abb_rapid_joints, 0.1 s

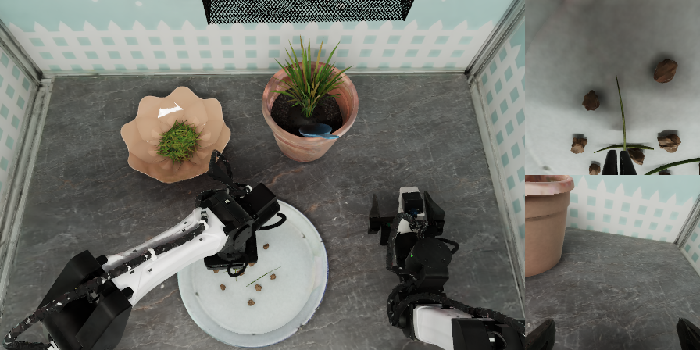R joints 0 87 11 65 2 -9, 360 -310 109, 98 -3 -22, 0 -98 17, 94. L joints -47 118 86 -62 1 -51, 250 39 41, -6 5 -100, 9 -100 -5, 0. Camera 58 -34 916, 40 1 -91, 0 -100 -1
T_ROB_R: MoveAbsJ [-0.2,87.4,10.5,65.1,1.9,-9.3], vmax, fine, tool0;
T_ROB_R: g_MoveTo 94.4;
T_ROB_L: MoveAbsJ [-46.5,117.6,86.3,-62.4,1.0,-50.8], vmax, fine, tool0;
T_ROB_L: g_MoveTo 0.0;

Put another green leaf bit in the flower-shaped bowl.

T_ROB_L: MoveAbsJ [-46.6,115.2,88.1,-62.8,0.6,-50.7], vmax, fine, tool0;
